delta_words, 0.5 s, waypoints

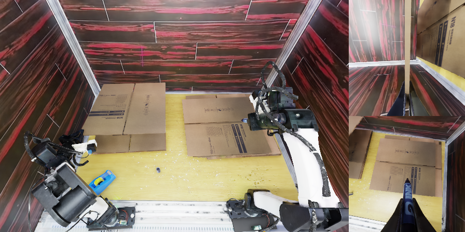R 316 581 417, -8 82 57, 99 0 15, 18. L -441 686 431, 19 17 97, 0 98 -17, 5. Camera 874, 0 79 61, 100 1 0

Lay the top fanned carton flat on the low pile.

R right 0 tipaway 0 close 18 L left 3 down 88 away 2 tipaway 2 ccw 1 tipleft 2 close 5
